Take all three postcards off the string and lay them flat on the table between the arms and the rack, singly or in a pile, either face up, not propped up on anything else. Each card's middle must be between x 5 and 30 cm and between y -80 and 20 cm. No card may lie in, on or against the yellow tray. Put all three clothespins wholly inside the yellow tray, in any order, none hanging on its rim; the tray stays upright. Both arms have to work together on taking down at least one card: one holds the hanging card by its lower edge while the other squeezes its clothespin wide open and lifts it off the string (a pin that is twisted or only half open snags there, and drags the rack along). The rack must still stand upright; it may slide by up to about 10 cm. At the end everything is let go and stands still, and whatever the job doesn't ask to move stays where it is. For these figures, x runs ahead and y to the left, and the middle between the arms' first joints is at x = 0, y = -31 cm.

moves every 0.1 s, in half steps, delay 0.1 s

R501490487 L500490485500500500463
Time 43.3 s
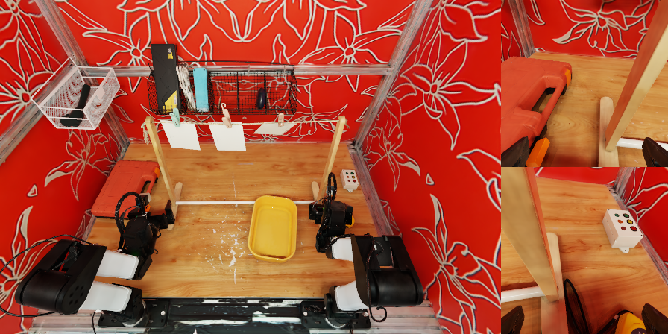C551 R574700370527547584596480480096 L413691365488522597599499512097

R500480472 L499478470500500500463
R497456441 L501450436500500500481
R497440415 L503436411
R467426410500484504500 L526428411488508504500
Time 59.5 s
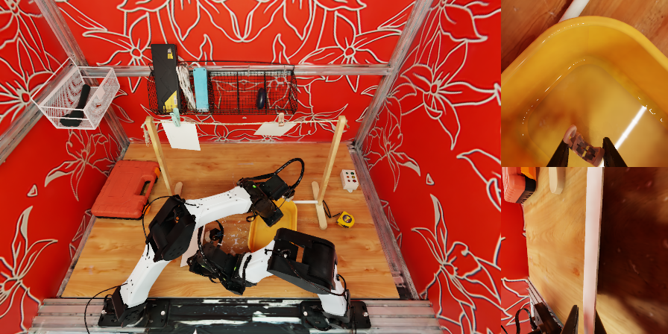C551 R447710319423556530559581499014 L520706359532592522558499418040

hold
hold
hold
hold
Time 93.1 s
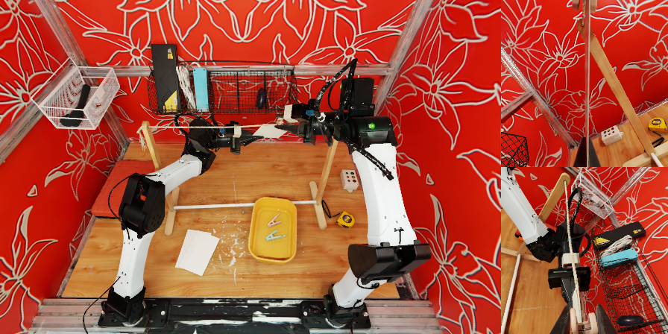C551 R516601372410525535512437577019 L508634392599485493502555416000

R500504500501500498494
R500504500498500499504
R500504500
R500504500
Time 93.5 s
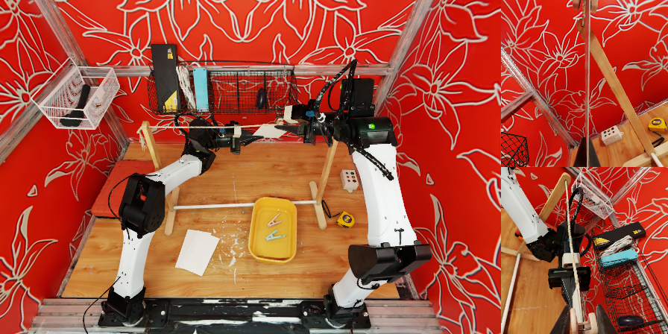C551 R516601371410525535512437576019 L508634392599485493502555416000

R500504500
R500504500
R499504502
R499504502
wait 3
R502494494 L499504502501498503500
R501486487 L498510506
R502474477 L495520513500496506500
R501462470 L493528517499494508500
R501458470 L493532519496494509500
R500462472 L490532520496494509500
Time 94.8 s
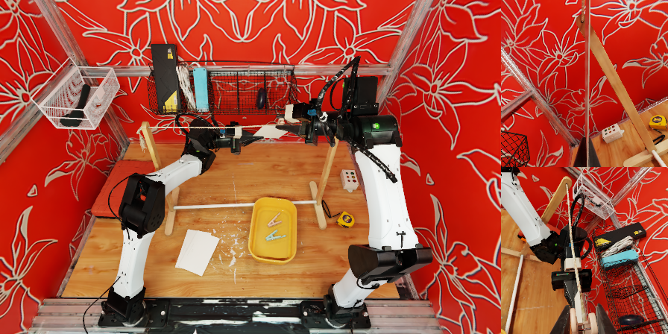C551 R517598368410526535512437577019 L508635392599487493502556417000

R500478485 L491528518497496507500
R500490496 L490522513496496505500
R500498504 L494518510
R502496507 L494516509
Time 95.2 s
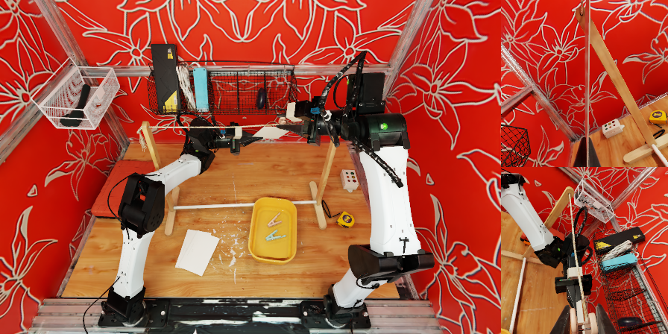C551 R516595364410526534511438577019 L508637394599488495502556417000

R501494509 L494516509
R501494509 L494516509
R501494509 L494516509
R500494506 L495514507
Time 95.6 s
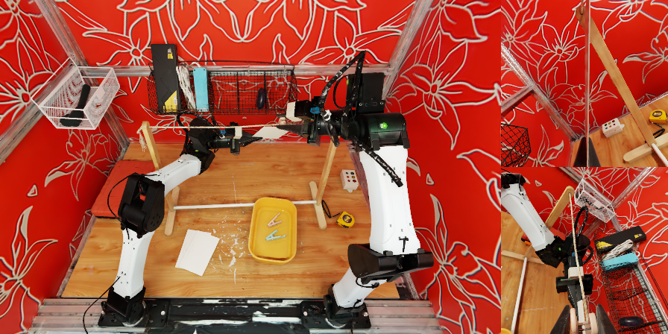C551 R516595365410526534511438578019 L508637394599489495502556417000

R500494504 L499512504
R499494502 L499510502
R500494500 L500510500
L500508500
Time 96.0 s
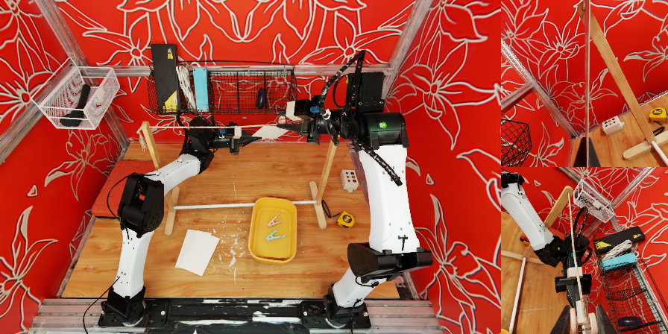C551 R516595365410526534512438577019 L507638395599489496502555416000

L501506498
hold
hold
hold
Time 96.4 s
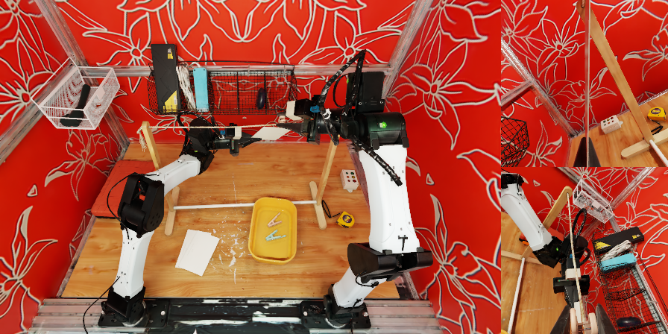C551 R516594366410525534512437577019 L507639395599490496502554416000

hold
R500498483498502499500 L501502481494500504500
R502498467494506498500 L503506465486498508500
R503502428487514495500 L503508422469496514500
R505508390480520490500 L503486383461494517500
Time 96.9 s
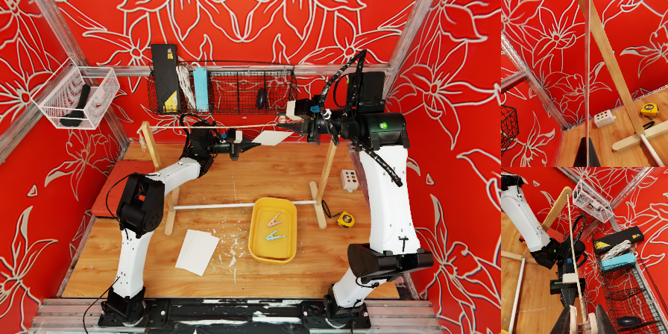C551 R516594364410526535513438578019 L506646394600494498501546411000

R502554385465532484500 L505468345453494520500
R505600401455544482500 L506468331448494523500
R506656446446552479500 L487498342438490527500
R510676491445558476500 L466532358427488532500
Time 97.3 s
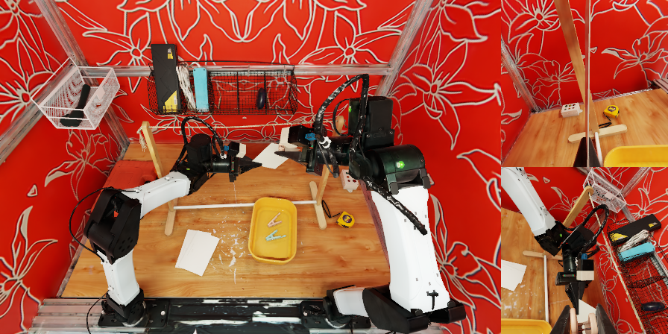C551 R515601343416536539517449584019 L507646370600506501499522402000

R511676521449562476500 L436562378420486535500
R509672527454564475500 L413574393417486536500
R512664520459564478500 L394580404420488535500
R514654514463562479500 L379580414423490532500
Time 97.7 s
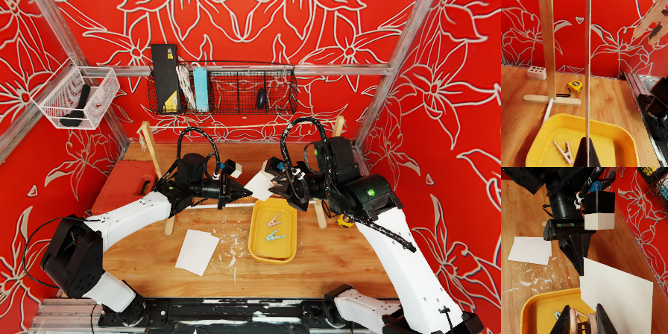C551 R513631340432560541532473591019 L497656350597525502506485401000

R515650512465562480500 L370582416424490530500
R513648511466560482500 L371584408421496527500
R510646513470556484500 L372580398421500525500
R509644514472552485500 L375578391422502523500
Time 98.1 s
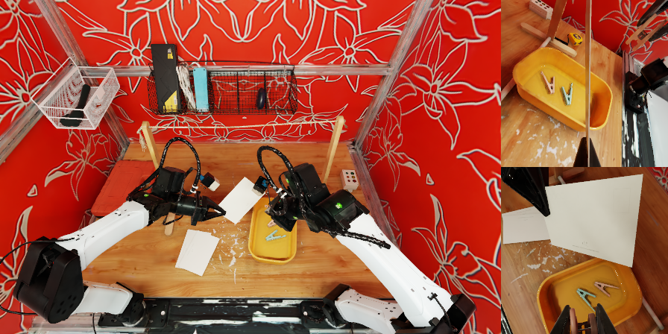C551 R513657338451577540551489585019 L476671342590543500523452416000

R508640518477544487500 L376576383423502521500
R506634517481538488500 L380576380422504517500
R506624517487532490500 L398582387428504513500
R502616518490526494500 L414582395437506512500
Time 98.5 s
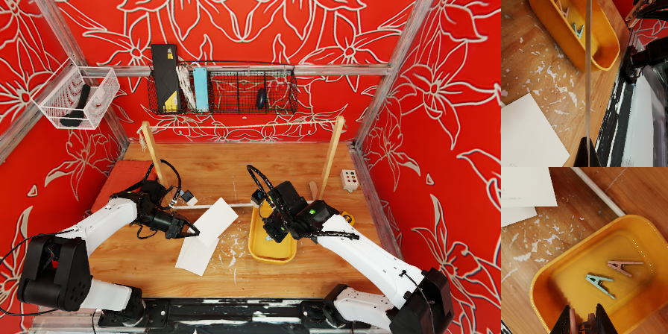C551 R514680338465587534566497575019 L454686331583554488537429440000

R502612518493522495500 L451578416458508507500
R502610518493520495500 L474576440473508502500
R502590518497516497500 L493564463487506499500
R500568517499512497500 L498554482494502498500
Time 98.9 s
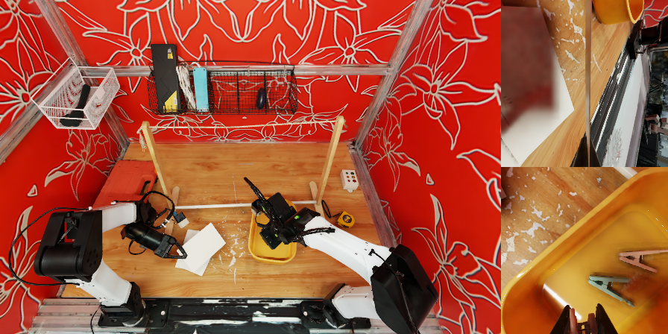C551 R514699339472591529574501568019 L445702318580554472541418460000

R501536513504508500500 L503528499
R505518510505506498500 L503508503
R509510506506504496500 L505494504
R513512501502502494500 L504488500
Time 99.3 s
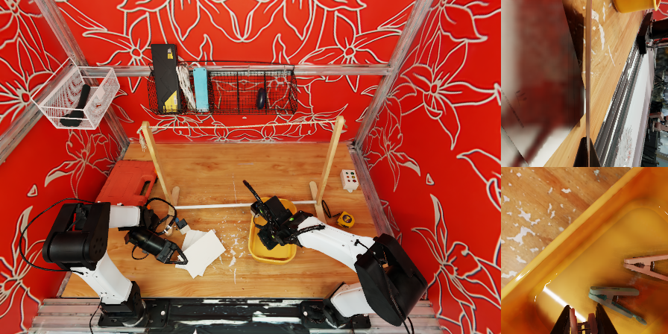C551 R512704341471591530576503565019 L445708317579555471542419460000

R513512499502502494500 L505488498
R514514497500502494500 L506488496
R512512496500500494500 L506488496
R510508497 L506488496
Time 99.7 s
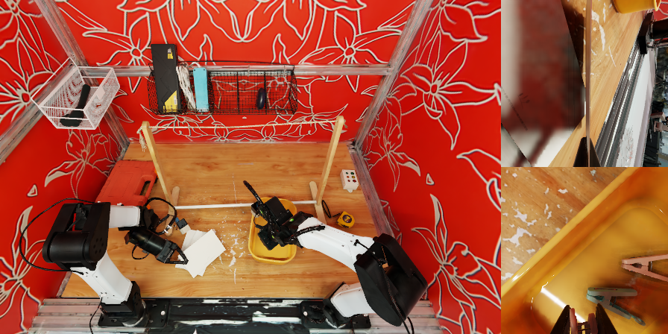C551 R513704341473591531577501564019 L445708318579555472542419459000

R505504498 L504488495
L503488497
L503490497
L503494499
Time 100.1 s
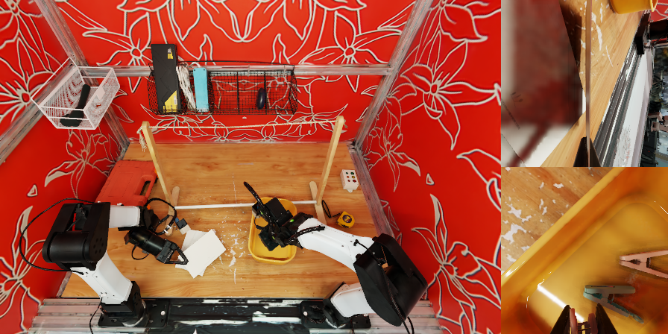C551 R514705341474591531577500564019 L445707317580553471541418461000

L502496501
hold
hold
hold
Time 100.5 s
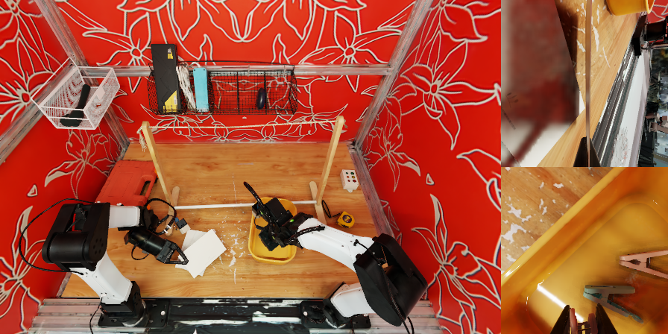C551 R514705341474591531577500564019 L445707317580552471540417461000

hold
hold
R500500500500500500532 L500500500501502503522
R500500500500500500532 L500500500501502503522
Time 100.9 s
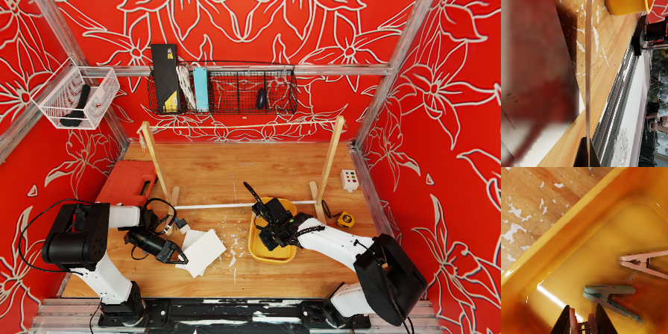C551 R514705341474591531577500564019 L445707317580552472540417461000

R500500500500500500519 L500502500499500502515
hold
hold
hold
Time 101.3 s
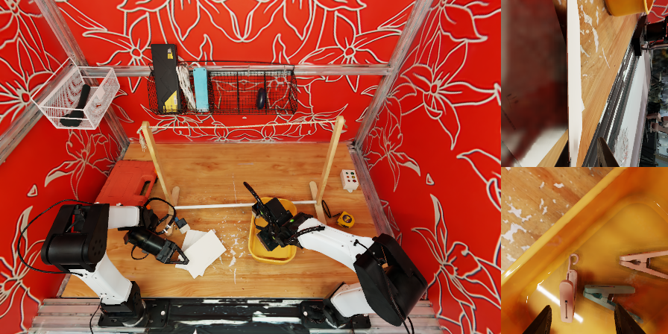C551 R514705341474591531577500564050 L445706317580553472540418460021

hold
hold
hold
hold
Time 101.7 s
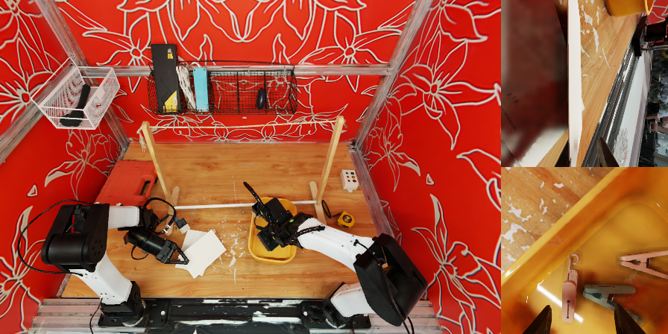C551 R514705341474591531577500564050 L445706317580553472541417461021

hold
R500484500501500503500 L483500506
R500468500503500503500 L466498510
R500426500508500507500 L438490521502502501500
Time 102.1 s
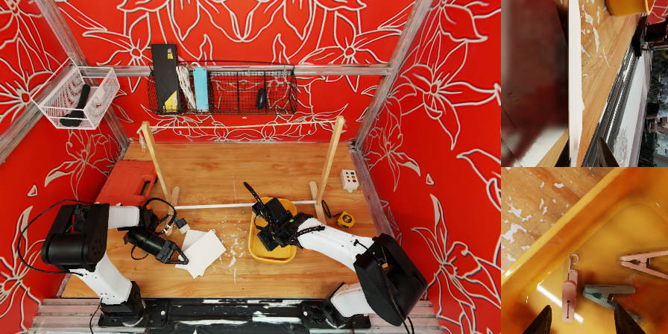C551 R514705341474591531577500564050 L444706317580553472541417462021

R497388503513500511500 L417482525506504502500
R493358508518500515500 L429436517517500507500
R495352507518500515500 L450392502526496510500
R501386498510500508500 L478362489534492513500
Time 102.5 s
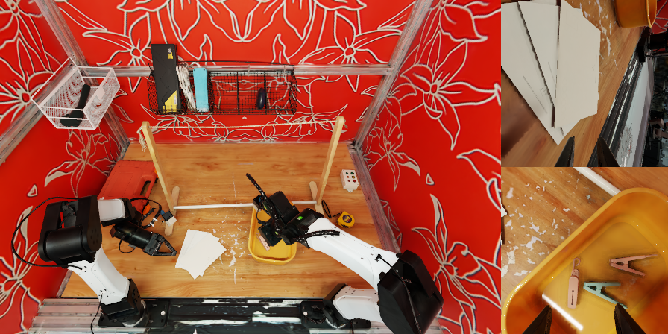C551 R513690341468587538577500564050 L433703324581556480545420460021

R505420493505500504500 L492352488534488513500
R507460492 L497384486520488510500
R506478491 L499416487509488506500
R501482496 L499454491497490501500
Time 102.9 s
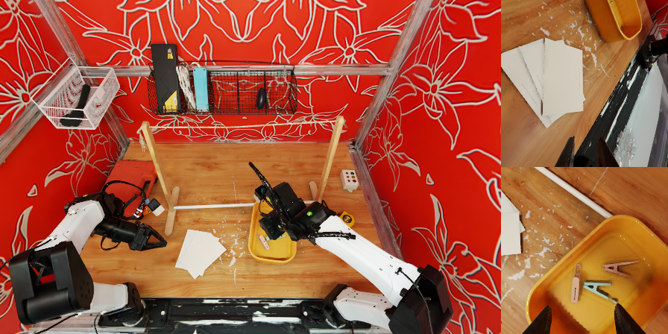C551 R514679341466585541577500564050 L432682323576565497553435446021

R498478499 L498476495496494500500
R497476503 L498486499
R497474503 L497488503
R496476505 L496490505
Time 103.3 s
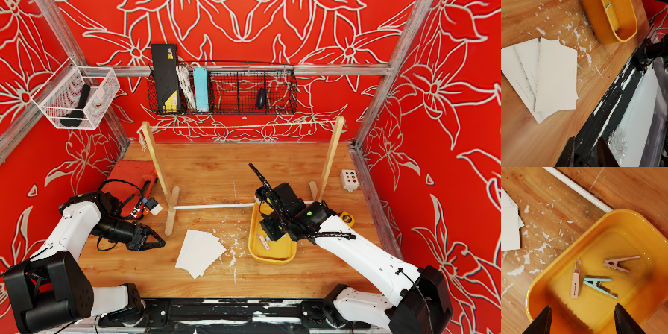C551 R514679341467586540577500564050 L432679322576565497554434449021

R497482503 L496490505
R497494501 L496492505
L497494503
hold
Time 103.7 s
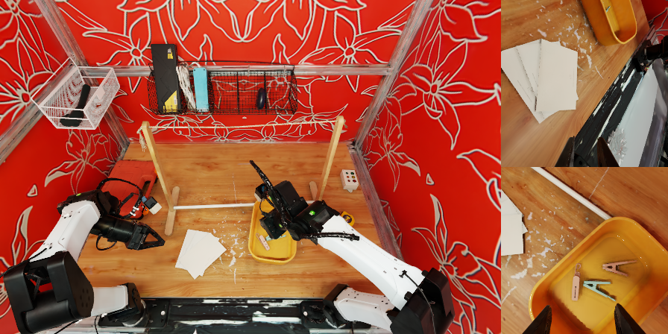C551 R514676341466584542577499564050 L431678322576565498555434449021

hold
hold
hold
hold
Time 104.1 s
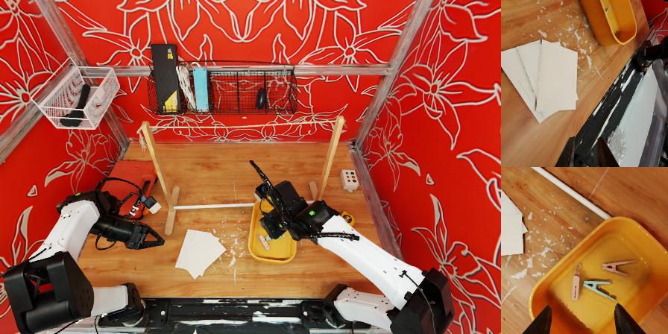C551 R514676341466584542577499564050 L431678323576565499555434449021

hold
hold
hold
hold
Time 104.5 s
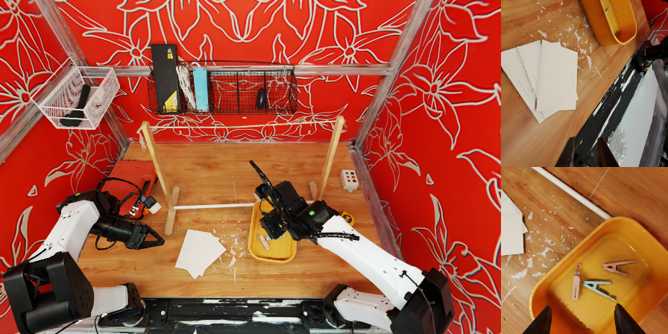C551 R514676341466584542577499564050 L431678323576565499555434449021

hold
hold
hold
hold
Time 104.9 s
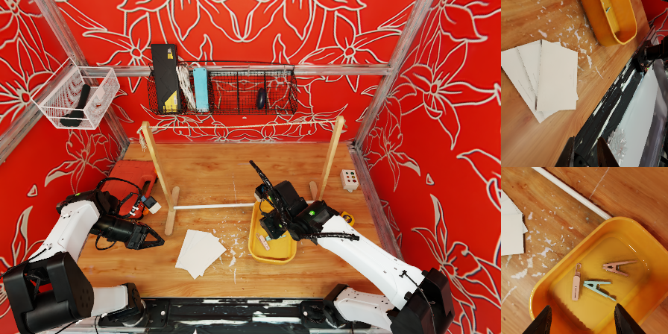C551 R514676341466584542577499564050 L431678323576565499555434449021

hold
hold
hold
hold
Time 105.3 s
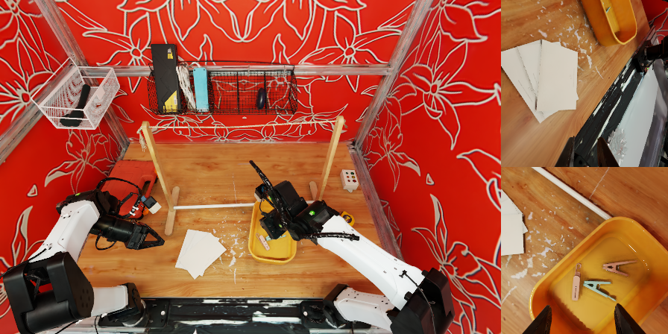C551 R514676341466584542577499564050 L431678323576565499555434449021

done
